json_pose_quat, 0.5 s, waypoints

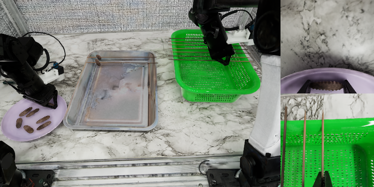R 377 -333 101, -2 -54 -84, -100 8 -3, 2. L 259 298 20, 9 -3 -100, -41 -91 -1, 45. Camera -124 -39 500, 66 2 -75, 0 -100 -2
{"right": {"position": [0.377, -0.333, 0.101], "rotation": [0.199, 0.647, -0.707, 0.203], "gripper": 0.002}, "left": {"position": [0.259, 0.298, 0.020], "rotation": [0.005, 0.977, -0.209, 0.047], "gripper": 0.045}}

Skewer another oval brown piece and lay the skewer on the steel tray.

{"right": {"position": [0.376, -0.333, 0.124], "rotation": [0.195, 0.643, -0.711, 0.206], "gripper": 0.000}, "left": {"position": [0.258, 0.298, 0.041], "rotation": [0.006, 0.977, -0.209, 0.043], "gripper": 0.043}}
